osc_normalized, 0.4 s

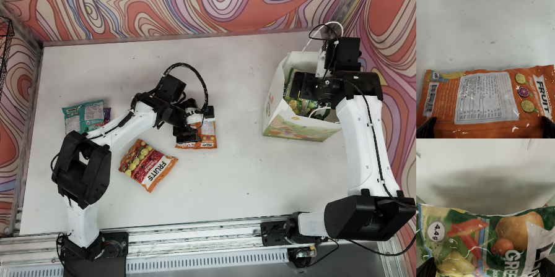R 378 -358 218, 45 -10 -89, -23 -97 0, 93. L 356 -29 44, -2 -57 -82, -100 4 0, 93. Camera 31 -43 890, 31 -2 -95, -7 -100 0

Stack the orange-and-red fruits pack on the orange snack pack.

[-0.001, -0.001, 0.019, -0.001, -0.003, 0.012, -1.00, -0.023, 0.086, 0.250, 0.027, 0.017, 0.024, -1.00]
